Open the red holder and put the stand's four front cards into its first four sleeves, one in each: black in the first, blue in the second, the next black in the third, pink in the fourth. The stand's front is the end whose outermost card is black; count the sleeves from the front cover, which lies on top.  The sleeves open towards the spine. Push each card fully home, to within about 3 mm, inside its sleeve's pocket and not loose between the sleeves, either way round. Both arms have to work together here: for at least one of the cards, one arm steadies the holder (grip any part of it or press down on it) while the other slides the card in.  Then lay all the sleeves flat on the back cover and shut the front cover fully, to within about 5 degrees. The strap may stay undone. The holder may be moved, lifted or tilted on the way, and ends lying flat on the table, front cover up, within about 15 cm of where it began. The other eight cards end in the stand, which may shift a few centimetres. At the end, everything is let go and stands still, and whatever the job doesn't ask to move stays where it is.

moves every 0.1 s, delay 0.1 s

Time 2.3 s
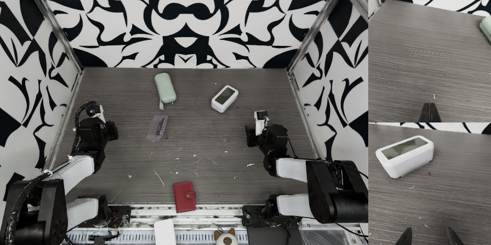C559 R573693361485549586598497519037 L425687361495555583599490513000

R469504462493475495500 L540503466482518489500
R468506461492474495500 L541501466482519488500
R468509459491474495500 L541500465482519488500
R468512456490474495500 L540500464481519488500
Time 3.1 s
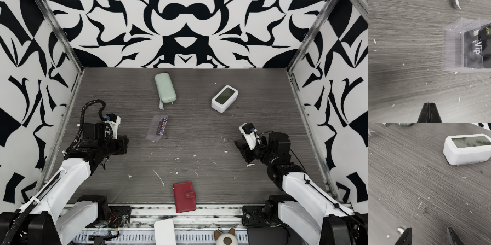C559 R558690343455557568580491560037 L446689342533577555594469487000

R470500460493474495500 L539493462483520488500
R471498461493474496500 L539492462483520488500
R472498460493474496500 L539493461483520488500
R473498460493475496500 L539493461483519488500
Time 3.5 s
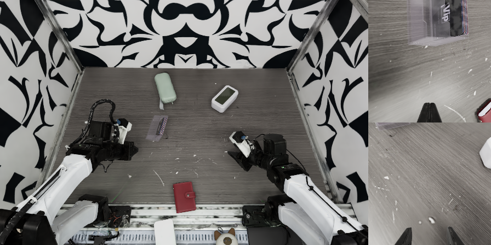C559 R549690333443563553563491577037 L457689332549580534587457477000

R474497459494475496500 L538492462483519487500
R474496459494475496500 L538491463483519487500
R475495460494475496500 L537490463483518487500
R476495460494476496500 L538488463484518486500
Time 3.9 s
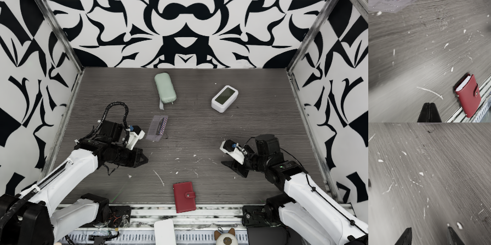C559 R540689322435568533539492592037 L469691320561579507576443470000

R476496460494476496500 L537487463484518486500
R477498460493477496500 L537487464483517486500
R478497461493477496500 L537487465482517486500
R479498461494479496500 L537488466484515487500
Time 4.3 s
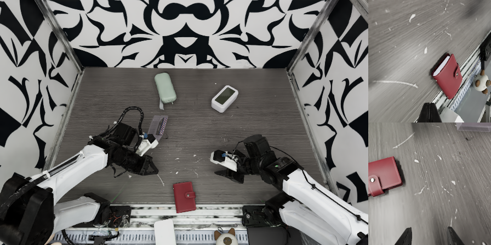C559 R531688312432572515516495599037 L479691308568571482564431467000

R480498463494481497500 L536489469486512488500
R483499467495485497500 L533488474489509489500
R487500474495489497500 L527491478490507490500
R489499479496492497500 L521494481490505492500
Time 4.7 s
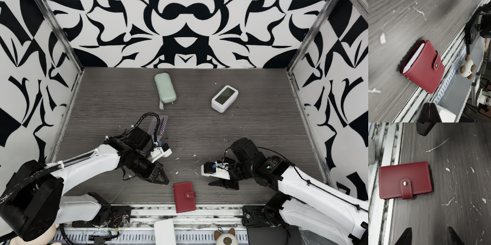C559 R525688304433574500498497600037 L488690301570564468555423467000

R492500484497495497500 L516496482491504494500
R493499487497496498500 L514497484492503495500
R494498490498498499500 L511496486493503496500
R494498492498498499500 L510497487493503496500
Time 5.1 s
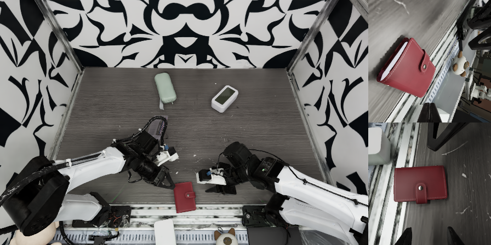C559 R522689298435575494490500600037 L493690297571559462551419469000

R494497493 L508497488494503497500
R494497493499498499500 L508497487494503497500
R494497493499498499500 L507497487494503497500
R495496495 L505497489494503497500
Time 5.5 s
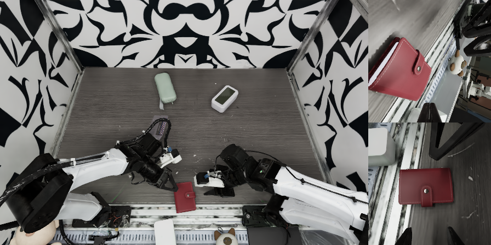C559 R520689296435576491487501599037 L495691295571557459549418470000

R497496497 L503497491495502498500
R498496499 L501496493495502498500
R499496499 L501496492496502499500
R499496499 L500497492496502499500
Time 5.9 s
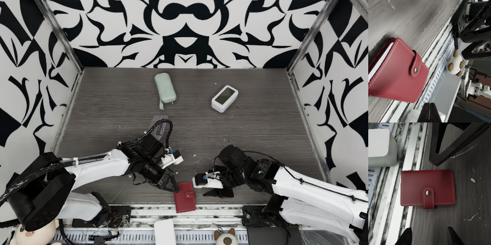C559 R520689296436576491487501599037 L496691294572556458548417471000

R499496498 L500497493496502499500
R499497498 L500497494496501499500
R501500497 L499498495497501500500
R502501498 L499499496
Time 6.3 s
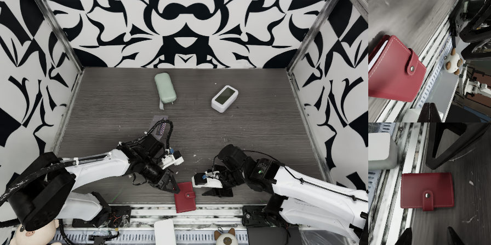C559 R519688296435576491487500599037 L497690293572554456546416472000

R502502499 L499500498
R502501499
hold
hold
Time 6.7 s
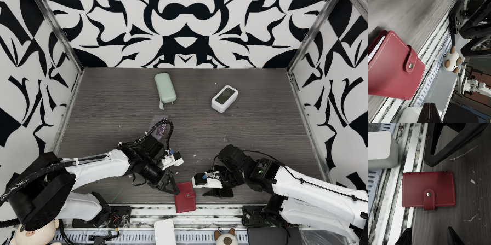C559 R519688295436576490487501599037 L496690292571554455547416474000

hold
hold
R492506499 L503509499
R484513498500499501500 L506519497
R477519497 L508527495501499499500
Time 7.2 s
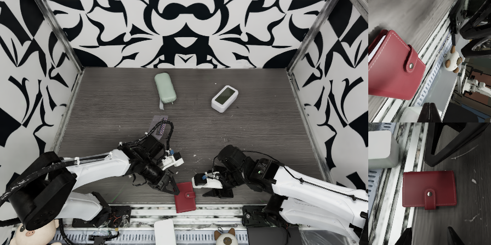C559 R519689295436577490486502599037 L497691292571554454547416474000

R474522498 L509530497
R475524499 L510523502503497498500
R475523500502501503500 L511517507505497497500
R481519502502502503500 L509512509505497497500
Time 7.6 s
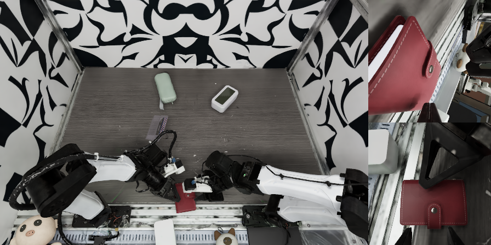C559 R511697292438578487484504599037 L498701288570553452548415476000

R487514503502502503500 L507511508505497498500
R493511503502502503500 L502514506504497501500
R496512502501501502500 L497517505504497503500
R499513500 L492522504504496508500
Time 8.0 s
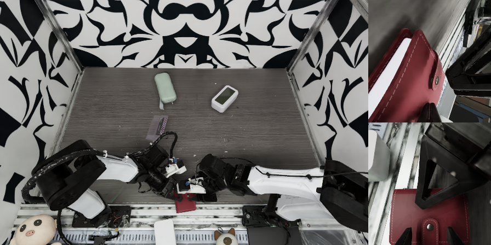C559 R507700293436576489485502599037 L499703289572551453545414476000

R500513499 L487527503503495512500
R501512499 L484530502503494515500
R502510499 L483530502503494515500
R502508498 L481532503503494517500
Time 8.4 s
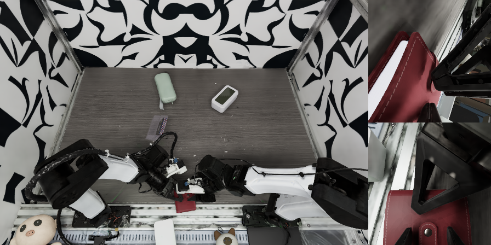C559 R506702294436576489485502599037 L500703289572550453544414475000

R503506498 L480534503503494519500
R503507498 L478537502503493520500
R504507498 L476539502503493522500
R504507498 L474541502503493523500
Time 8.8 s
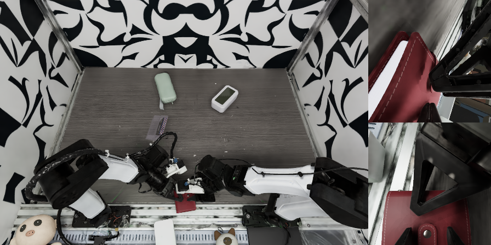C559 R506702294436576489485501599037 L500703289573550453544414475000

R503506498 L472543501503492524500
R501503499 L472544501503492524500
L472544501503492524500
L472543501503492524500
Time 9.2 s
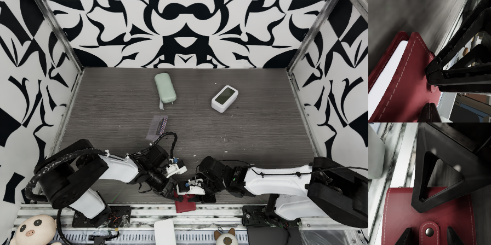C559 R507703293436576489485502599037 L500703289573550453544414475000

L472543501503492525500
L472543501503492525500
L472543501503492525500
L472543502503492525500
L472543501503492525500
L472543501503492525500
R501501499500500500494 L472543501503492525500
R501501499500500500494 L472543502503492525500
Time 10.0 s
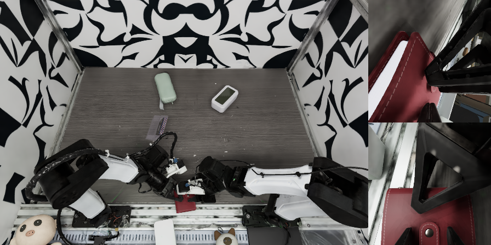C559 R507703293436576489485502599036 L500703289573550453544414475000

R501500500500500500488 L472543502503492525500
R500499501500500500488 L472543502503492525500
R500500501501500500488 L472543501503492525500
R500500501501500500488 L472543501503492525500
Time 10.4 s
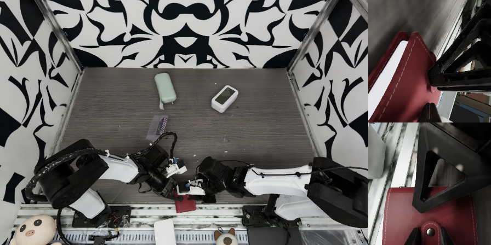C559 R507704293436576489485502599022 L500703289573550453544414475000

R500500501500500500489 L472543501503492525500
R500500501500500500490 L472543502503492525500
R500499500501500500494 L472543501503492525500
R500499500500500500494 L472543501503492525500
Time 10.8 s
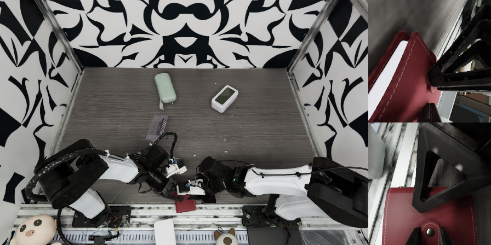C559 R507704293436576489485502599020 L500703289573550453544414475000

R500500500500500500494 L472543501503492525500
R500500500500500500504 L472543501503492525500
L472543501503492525500
L472543501503492525500
L472543501503492525500
L472543501503492525500
L472543502503492525500
L472543501503492525500
R494491502501500504500 L472543501503492525500
R488483504502499508500 L472543502503492525500
R483476505503498511500 L472543501503492525500
R477469506504498515500 L472543501503492525500
R472462507505497518500 L472543502503492525500
R468456508506497521500 L472543501503492525500
R476462506504498517500 L472543501503492525500
R482467504503499513500 L472543501503492525500
R487471503502499511500 L472543501503492525500
R490476502501499508500 L472543501503492525500
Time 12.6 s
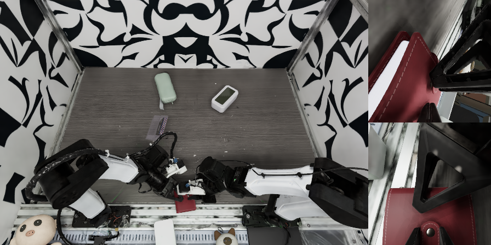C559 R507703293436576489485502599020 L500703289573550453543413475000

R492480501500500507500 L472544502503492525500
R494483500499500505500 L472544502503492525500
R494484500499500505500 L472544502503492525500
R496486500499499505500 L471544502503492525500
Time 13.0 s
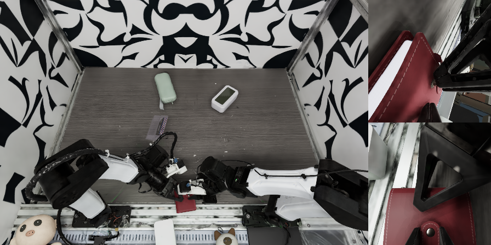C559 R508702293436576489486502599021 L500703289573550453543413475000

R498488501500499504500 L471544502503492525500
R500490501500499504500 L471544502503492525500
R501492500500499503500 L471544502503492525500
R501492500500499503500 L471545502503492526500
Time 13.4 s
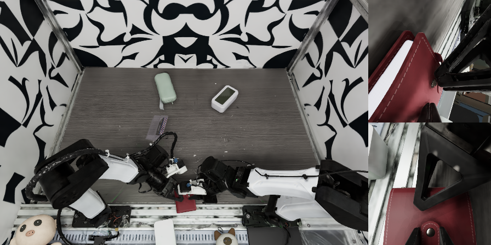C559 R508702293436576490486502599021 L500703289573549453543413475000

R500492500500499503500 L471545502503492526500
R500492500500499503500 L471545502503492526500
R500492500500499503500 L471545502503492526500
R500492500500499503500 L471545502503492526500
R500492500500499503500 L471545502503492526500
R499493500500498503500 L471545502503492526500
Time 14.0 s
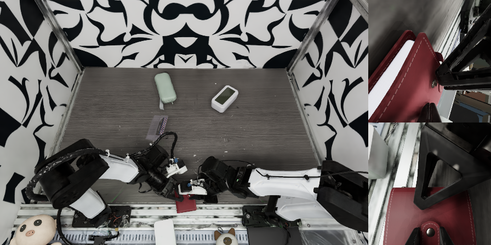C559 R508701293435575490486502599021 L500702289573549453542413475000

R498495500 L470545502503492526500
R498496500 L470546501503492526500
R498497500 L470546501503491526500
R498497500 L470546501503491526500
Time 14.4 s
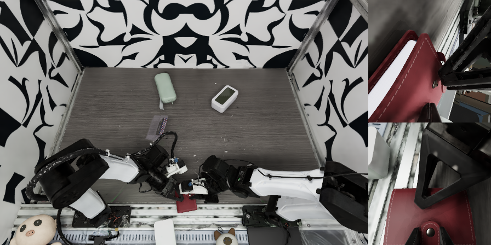C559 R509701293434575489485502599021 L500702289573549453542413475000

R498497500 L470546501503491527500
R497495499500499505500 L470546501503491527500
R497492499499498508500 L470546501503491527500
R499492499499498510500 L470546501503491527500
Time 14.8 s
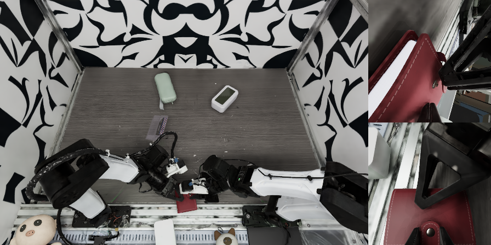C559 R509700293434574489485502599021 L500702289573549453542413475000

R500493499499498511500 L469546501503491527500
R502494500499498510500 L469546501503491527500
R503495500499498510500 L469547501502491528500
R504497500500498509500 L469547501502491528500
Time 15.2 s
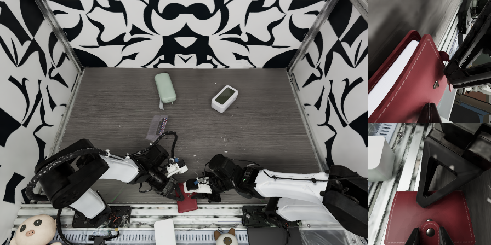C559 R510699293426566487484502599021 L501702289574548453541412474000

R506500501500499509500 L468547500502491528500
R507504501500500507500 L468548500502491528500
R508506501500500504500 L467548500502491528500
R509509501500500502500 L467548500501491528500
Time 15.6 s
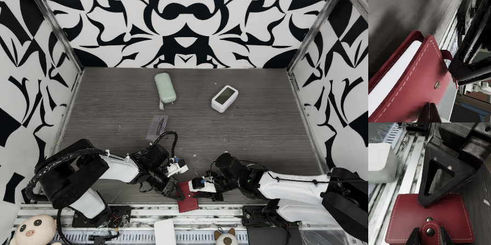C559 R511698294420559486484501599021 L501702289574548453540412473000

R509510500 L467548499501491529500
R510513500499501498500 L466548499501491529500
R511515500499502497500 L466548498501491529500
R511516500499502496500 L466548498500491529500
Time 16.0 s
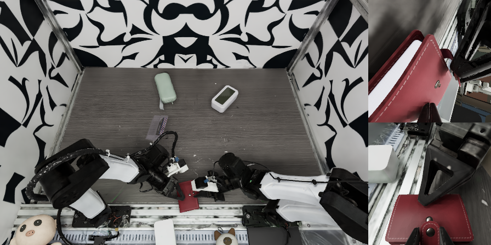C559 R512698294419556486483500599021 L501702290574548454540413473000

R510516500499502495500 L466548498500491529500
R509515499498502494500 L466547498500491528500
R509516499498502494500 L466547498500491528500
R509516499498502494500 L466547498500491528500
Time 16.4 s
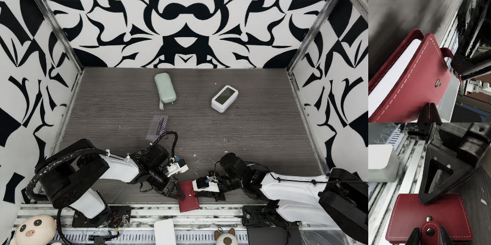C559 R512698294418555486483500598021 L501702290574549454540413473000

R509516499498502494500 L466547498500491528500
R509516499498502494500 L466547498500491528500
R509516499498502494500 L466547498500491528500
R509516499498502494500 L466547498500491528500
R508514499498502494508 L466547498500491528500
R508513499498502494500 L466547498500491528500
R509513499498502494500 L466547498500491528500
R509514499498502494500 L466547497500491528500
R510515499498502494500 L466547497500491528500
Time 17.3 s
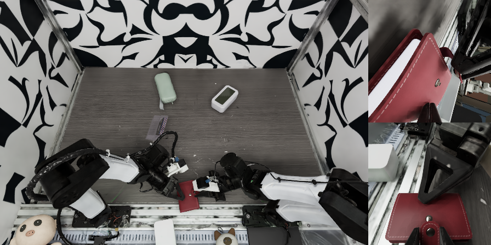C559 R513698294418556486483499598021 L501702290574549454541413473000

R511516499498502494500 L466547497500491528500
R510516499497503494500 L466547498500491528500
R510515499497503494500 L466547498500491528500
R509515499497503494500 L466547498500491528500
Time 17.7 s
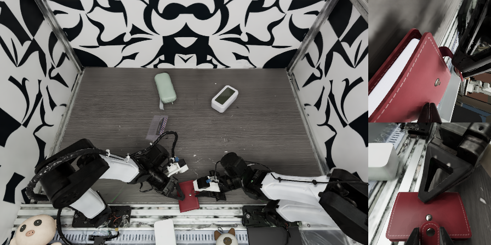C559 R513698294418555486482499598021 L501702290574549454541413473000

R509515499497503494500 L466547498500491528500
R509515499497503494500 L466547498500491528500
R508514499497502494500 L466547498500491528500
R507513498498502494500 L466546497500491528500
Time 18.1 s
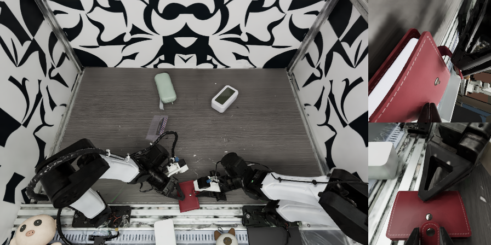C559 R514698295418556486483499598021 L501702290574549454541413473000

R506512498498502495500 L466546497500491528500
R505510498498502496500 L466545497500492528500
R504509498498501496500 L467545497500492527500
R504507498498501497500 L467545497500492527500
